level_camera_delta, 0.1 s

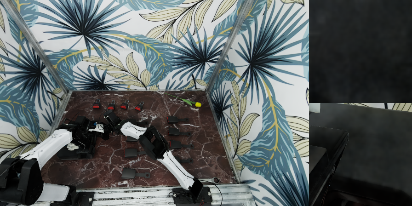R -347 838 384, -88 40 -26, -28 -1 96, 0. L -332 831 300, 12 99 1, -5 -1 100, 93. Camera 894, 3 79 61, 100 -4 0

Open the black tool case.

R504516502499503497500 L499506495499500500500
